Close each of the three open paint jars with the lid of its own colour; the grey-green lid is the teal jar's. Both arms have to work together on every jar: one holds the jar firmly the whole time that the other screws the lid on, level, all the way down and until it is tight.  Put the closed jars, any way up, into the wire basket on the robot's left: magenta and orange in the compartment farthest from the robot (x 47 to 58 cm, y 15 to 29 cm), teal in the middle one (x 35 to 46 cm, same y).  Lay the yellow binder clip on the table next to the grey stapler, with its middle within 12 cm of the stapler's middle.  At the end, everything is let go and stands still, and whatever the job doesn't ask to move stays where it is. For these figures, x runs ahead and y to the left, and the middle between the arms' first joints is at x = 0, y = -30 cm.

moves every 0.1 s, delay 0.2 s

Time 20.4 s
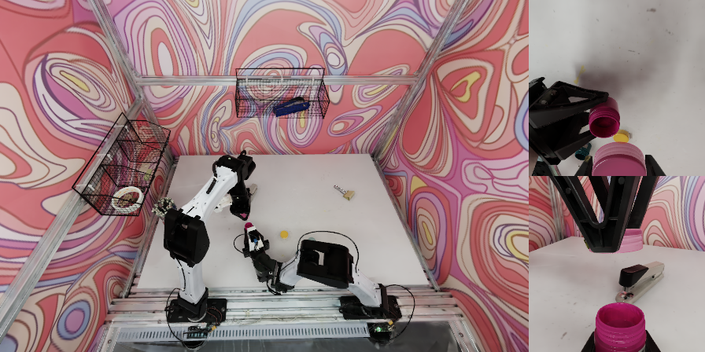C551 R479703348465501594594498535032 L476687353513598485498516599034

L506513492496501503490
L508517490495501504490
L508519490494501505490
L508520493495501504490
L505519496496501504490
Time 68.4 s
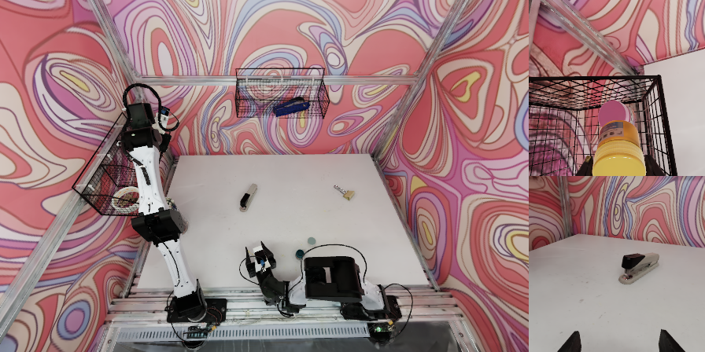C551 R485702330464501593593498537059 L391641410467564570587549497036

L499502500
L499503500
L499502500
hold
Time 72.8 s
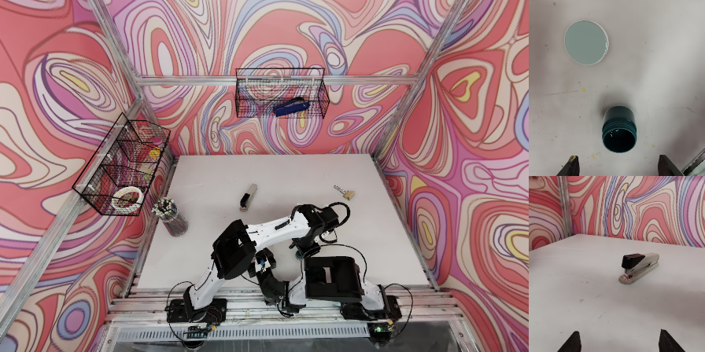C551 R485702330464501593593498537059 L531710328503600502546501411054

L498499497
L500498498
L501497498
L501497499
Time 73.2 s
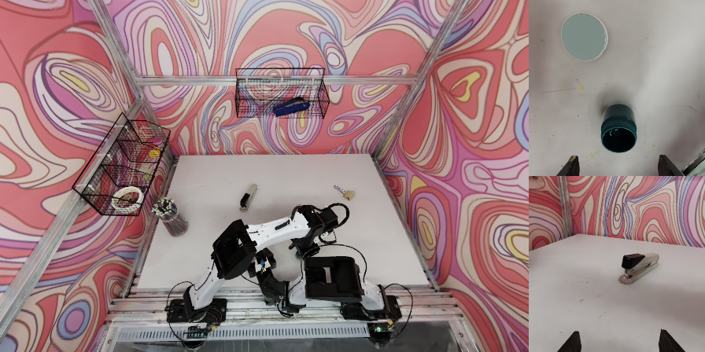C551 R485702330464501593593498537059 L530710328502600501546500411054

L500497499
L500497500
L500497500
L500497500
L500497500
L500497500
L500498500
L500498500
L500498500
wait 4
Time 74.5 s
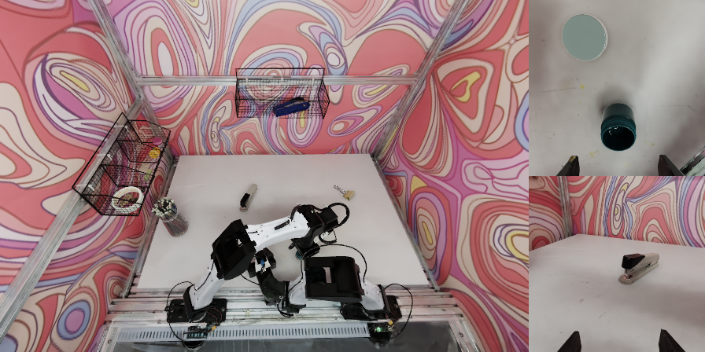C551 R485702330464501593593498537059 L530710328502600501546500411054

hold
L499509500499500501500
L499517500
L499528499499501502500
L501535499499501502500
L503532501
L504529502500500501500
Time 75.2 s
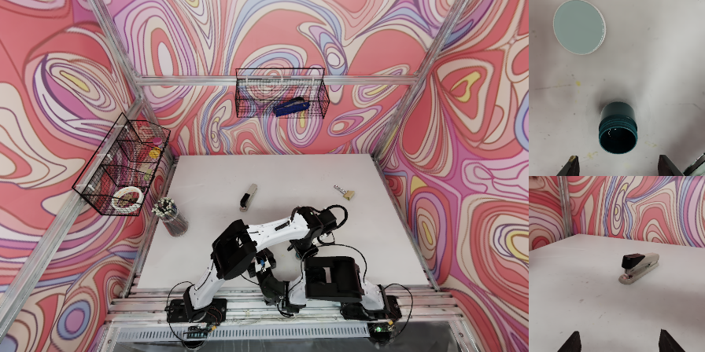C551 R485702330464501593593498537059 L529714327500600500546500411054

L504525502
L503521502
L501519501499501503500
L500518501499501503500
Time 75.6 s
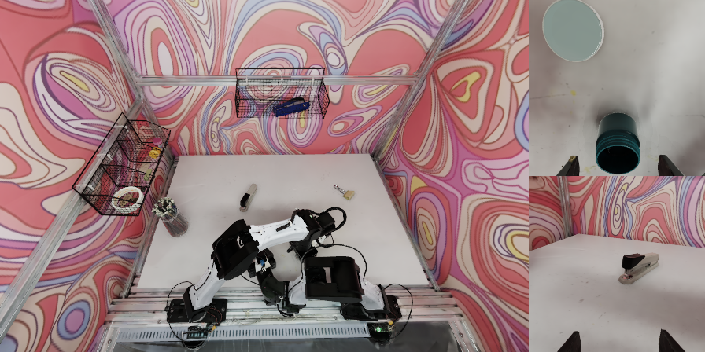C551 R485702330464501593593498537059 L530716327501600501546500411054

L500518501499501503500
L500518501499500503500
L500515500
L500509500
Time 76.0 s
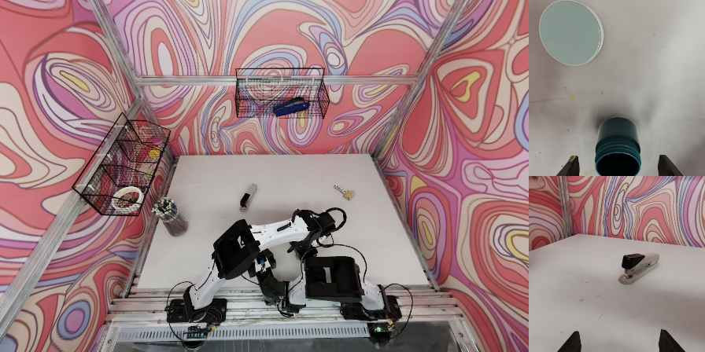C551 R485702330464501593593498537059 L530719327500600500546500411054

L500502501
hold
hold
hold
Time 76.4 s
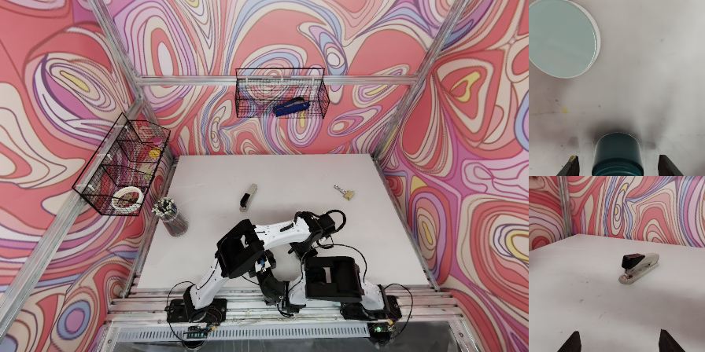C551 R485702330464501593593498537059 L530721327500600500546500411054

L500500500500500500466
L500500500500500500466
L500500499500500500481
L499500500500500500489
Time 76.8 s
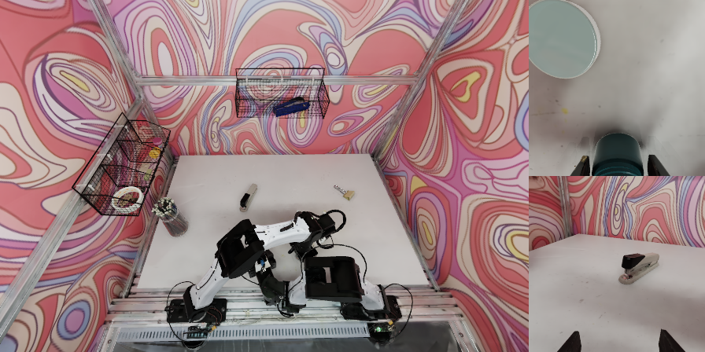C551 R485702330464501593593498537059 L530721327499600500546500411031

L499500500500500500489
L500500500500500500489
L501487500
L502475501
L494455509499501500490
L486439517498501500490
L465442527495503501490
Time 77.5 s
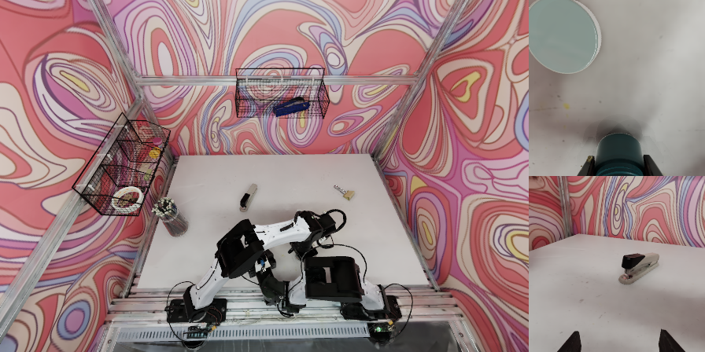C551 R485702330464501593593498537059 L531717328499600500546500411032

L445450535493503502490
L431462536492504502490
L429468533491506500490
L430476525491508498490
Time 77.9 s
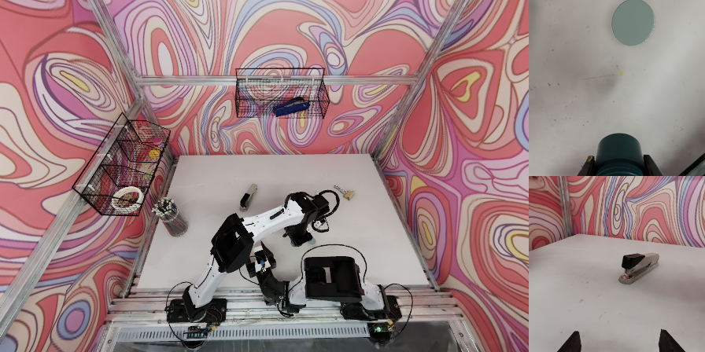C551 R485702330464501593593498537059 L518705340498600495547497412032

L429482519490509496490
R497497508 L428486513490509494490
R494494516 L429485510490509492490
R491497520 L438488499492509490490
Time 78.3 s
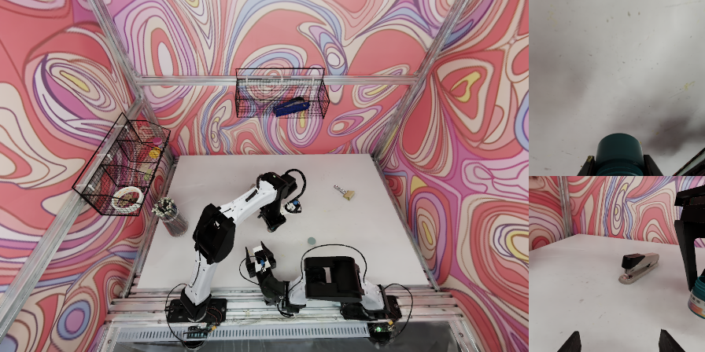C551 R485702330463501593593498537059 L495702350498599486545488411032

R490499522 L448492489493509488490
R491500514 L477495480495509490490
R493504506 L504496483499507491490
R494506501 L515494491501505493490
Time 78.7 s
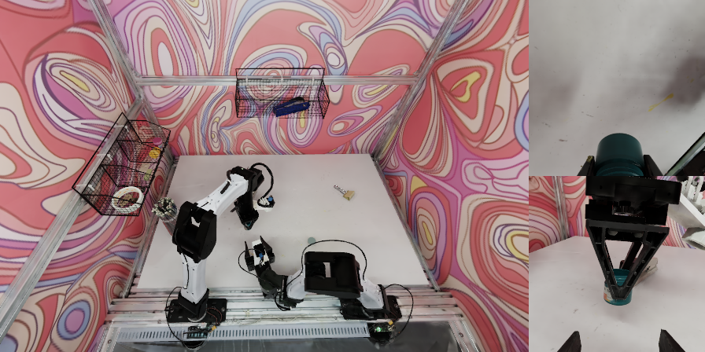C551 R483701336465500594594499535059 L474703349503597476541477412032

R495506501 L514493494501503494490
R495506501 L508491497502501495490
R496506501 L505490498502500496490
R497506501 L504490498501500496490
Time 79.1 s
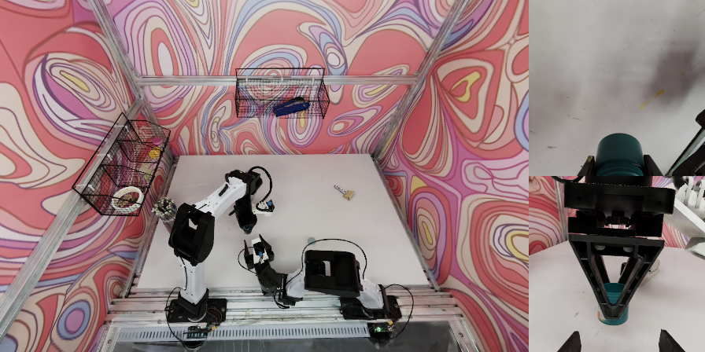C551 R483701336464501593593499536059 L477704347505597476536476410032

R499504501 L503490498501500496490
L503491498501500497490
L502493498
L501496498
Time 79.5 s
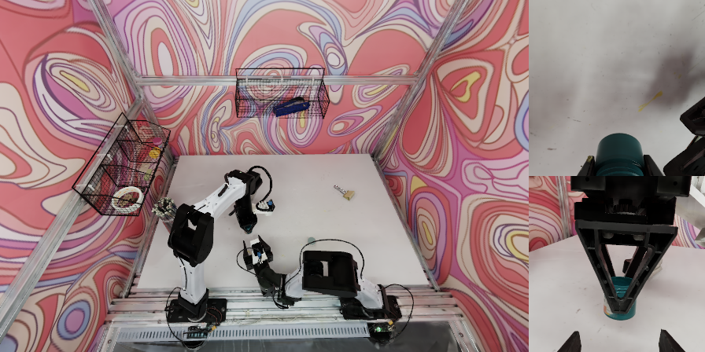C551 R482703336463501593593498537059 L478702347507597477535476410032

L500498499
hold
hold
hold
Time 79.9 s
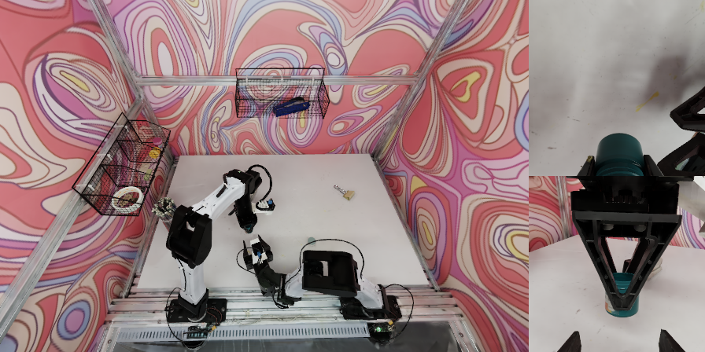C551 R482703337463501593593498537059 L478701346508597477535476410032

hold
hold
hold
hold
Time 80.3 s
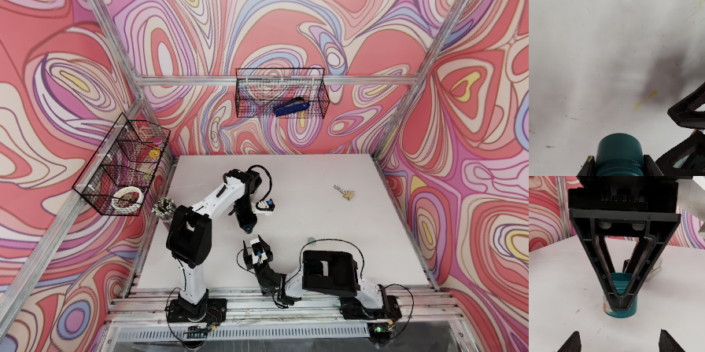C551 R482703337463501593593498537059 L478701346508597477535475410032

R498500505
R496501511
R494502518
R492503522
R491503522
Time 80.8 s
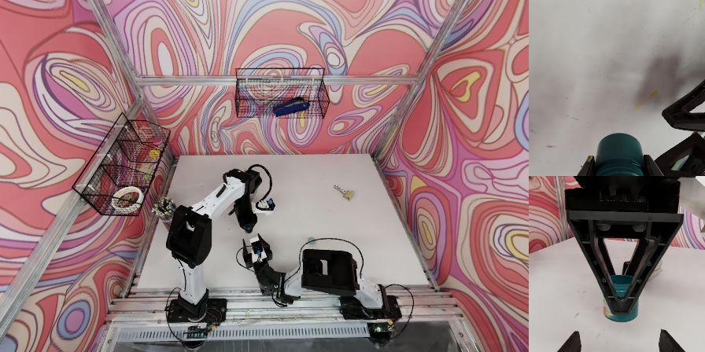C551 R481702340464501593593499536059 L478701346508597477535476410032

R490503520
R491503513
R493504508
R495504502
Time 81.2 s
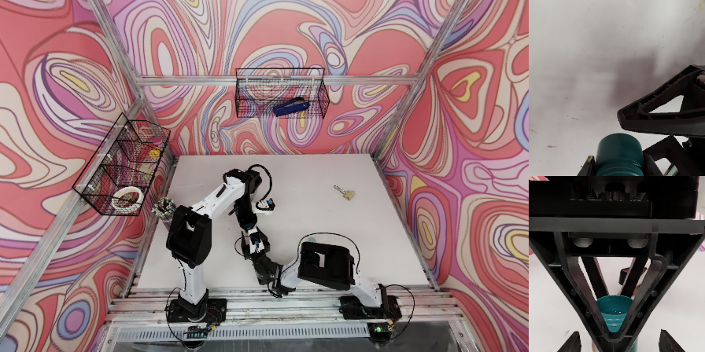C551 R479702347465500594594500535059 L478701346508597477535476410032

R496503500
R498502499
R498502499
R499502499
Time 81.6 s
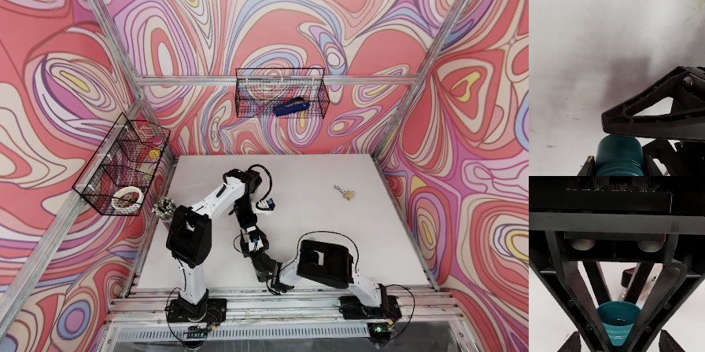C551 R478703348464501593593499536059 L478701346508597477535476410032

R499501499
hold
R499501500500500499460
R499501500500501499460
R499500500500501499460
R500500500500500500468
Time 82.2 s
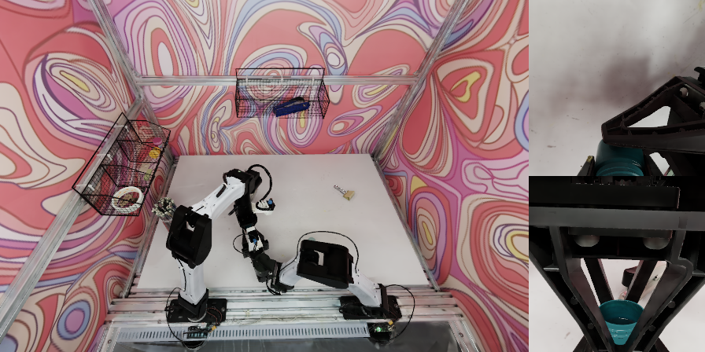C551 R478703348464501593593498536032 L478701346508597477535476410032

R500500499500500499468
R500500499500500499468
L500501500500500500523
L500501500500500500523
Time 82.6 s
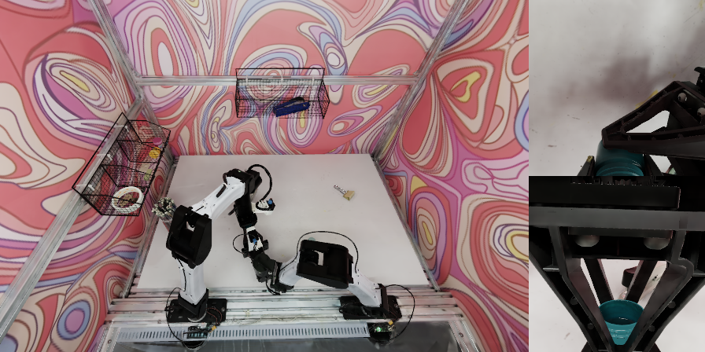C551 R478703348464501593593498536032 L478701346508597477535476409032

L500501500500500500517
R500498500
R500497500
R500497500
